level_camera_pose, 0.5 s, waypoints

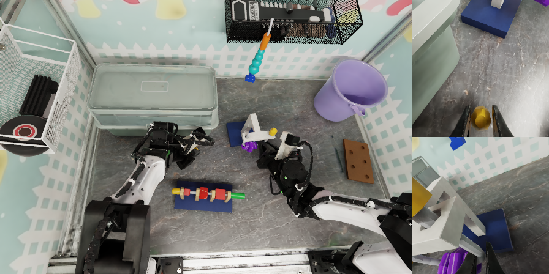R 246 656 271, -28 28 92, 89 43 14, 9. L 5 702 254, 59 72 36, 54 -2 -84, 20. Camera 750, 6 91 40, 100 -7 0
R562664318472528592589543514009 L501675314559572536554498416020

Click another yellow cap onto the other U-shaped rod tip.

R561664318472528592589543514000 L533630312550570550570501428000
